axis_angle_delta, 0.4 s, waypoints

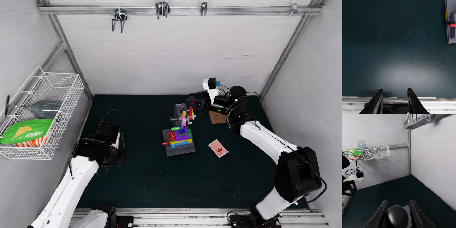R 405 -34 343, 33 94 0, 94 -33 -9, 32. L 215 272 180, 34 0 -94, 1 -100 0, 40. Camera -121 56 877, 64 -1 -77, -1 -100 1

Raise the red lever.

right position: 2.4 -0.2 -0.5; rotation: 0.34 0.94 -0.04 13.3; gripper: 3.3
left position: 0.0 0.0 0.1; rotation: 0.21 -0.91 -0.37 0.3; gripper: 4.0
